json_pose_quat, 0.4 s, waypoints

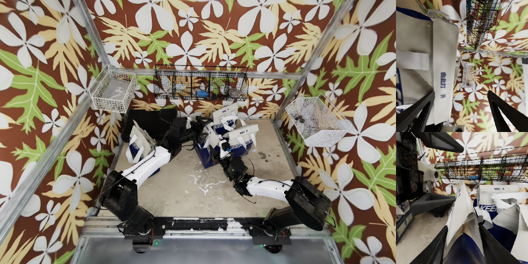R 339 -39 224, 91 40 2, 40 -92 0, 56. L 394 6 303, 57 -80 -19, 18 -10 98, 94. Camera -108 65 889, 63 -1 -78, 0 -100 2
{"right": {"position": [0.339, -0.039, 0.224], "rotation": [0.147, -0.687, -0.144, -0.697], "gripper": 0.056}, "left": {"position": [0.394, 0.006, 0.303], "rotation": [0.614, 0.723, 0.267, 0.170], "gripper": 0.094}}

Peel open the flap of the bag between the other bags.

{"right": {"position": [0.339, -0.038, 0.216], "rotation": [0.144, -0.694, -0.149, -0.690], "gripper": 0.046}, "left": {"position": [0.389, 0.006, 0.338], "rotation": [0.631, 0.710, 0.253, 0.181]}}
